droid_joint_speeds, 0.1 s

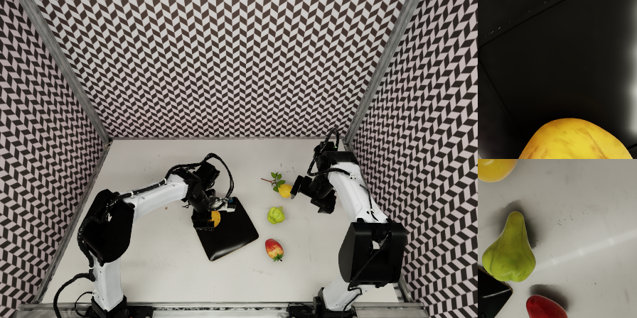R joints -2 94 81 -73 -10 26, 311 -280 143, 7 16 -98, -46 -87 -18, 91. L joints -35 113 83 -51 10 52, 311 45 50, 1 -25 -97, -100 -2 0, 92. Camera -112 -58 886, 64 0 -77, 0 -100 0

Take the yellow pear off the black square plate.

[0.00, 0.00, 0.00, 0.00, 0.00, 0.00, 0.00, -0.01, -0.01, -0.02, 0.01, 0.00, -0.01, 0.00]
